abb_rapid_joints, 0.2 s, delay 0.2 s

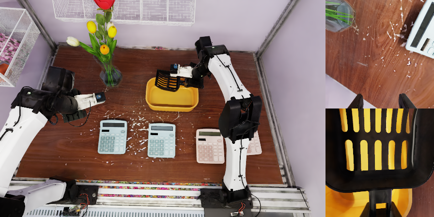R joints 12 132 124 -72 -17 -73, 468 -149 106, 10 34 -94, 99 -10 7, 23. L joints -10 74 70 -63 -4 63, 294 264 189, 39 0 -92, -88 -30 -37, 45. Camera -19 -35 840, 44 -1 -90, 2 -100 2
T_ROB_R: MoveAbsJ [11.6,131.9,123.6,-72.1,-17.2,-72.6], vmax, fine, tool0;
T_ROB_R: g_MoveTo 22.6;
T_ROB_L: MoveAbsJ [-10.1,74.1,70.4,-62.6,-4.5,62.9], vmax, fine, tool0;
T_ROB_L: g_MoveTo 44.9;

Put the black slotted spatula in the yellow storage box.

T_ROB_R: MoveAbsJ [14.9,127.2,118.0,-68.4,-16.6,-72.3], vmax, fine, tool0;
T_ROB_R: g_MoveTo 0.0;
T_ROB_L: MoveAbsJ [-10.1,74.1,70.4,-62.6,-4.4,62.9], vmax, fine, tool0;
T_ROB_L: g_MoveTo 46.4;
